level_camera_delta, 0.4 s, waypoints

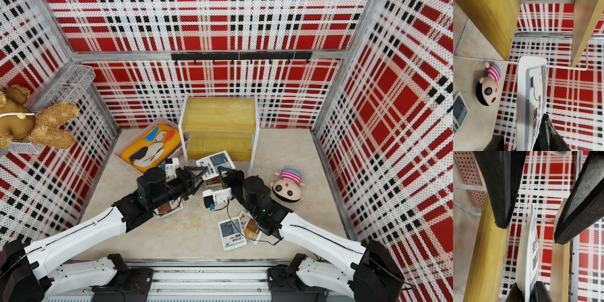R -21 605 406, -59 14 80, -12 -99 8, 7. L -83 605 392, 74 24 63, 19 -97 15, 35. Camera 881, 0 77 63, 100 1 0

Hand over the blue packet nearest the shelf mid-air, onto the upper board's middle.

R499493500500500506493 L475484479501500495501
